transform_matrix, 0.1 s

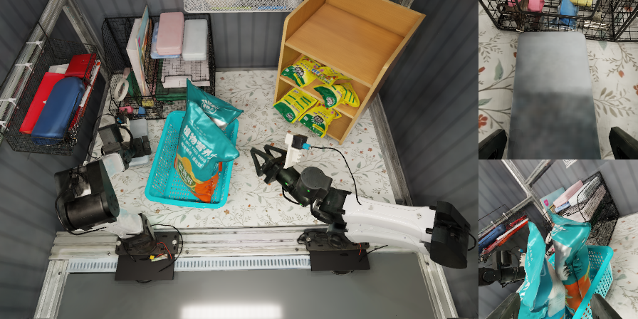R 201 -62 247, 78 63 0, 50 -63 -59, 60. L 354 390 51, 69 9 -72, 14 -99 1, 89. Camera -186 -5 936, 46 1 -89, -2 -100 -2
right matrix: 0.370 0.504 0.780 0.201 -0.461 -0.630 0.625 -0.062 0.807 -0.591 0.000 0.247; gripper: 0.060
left matrix: 0.708 0.141 0.692 0.354 0.108 -0.990 0.091 0.390 0.698 0.010 -0.716 0.051; gripper: 0.089

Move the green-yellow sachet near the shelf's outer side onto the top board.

right matrix: 0.197 0.363 0.911 0.226 -0.240 -0.883 0.403 -0.107 0.951 -0.298 -0.087 0.257
left matrix: 0.706 0.141 0.694 0.354 0.107 -0.990 0.091 0.389 0.700 0.010 -0.714 0.051; gripper: 0.090
